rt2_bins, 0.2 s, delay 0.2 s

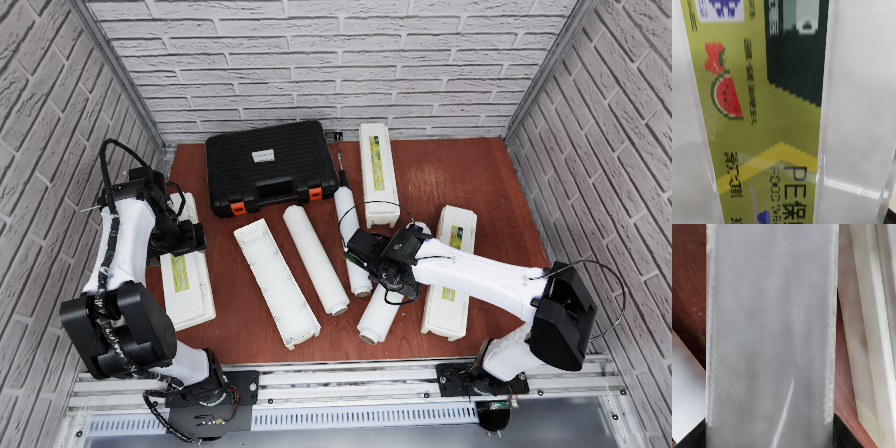R 212 -120 110, 30 -21 -93, -48 -87 4, 65. L 270 377 143, 5 3 -100, 31 -95 -1, 88. Camera -98 44 878, 51 -3 -86, -4 -100 1

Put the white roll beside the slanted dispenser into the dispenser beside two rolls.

0 128 128 127 128 129 128 192 128 128 128 128 128 128 132
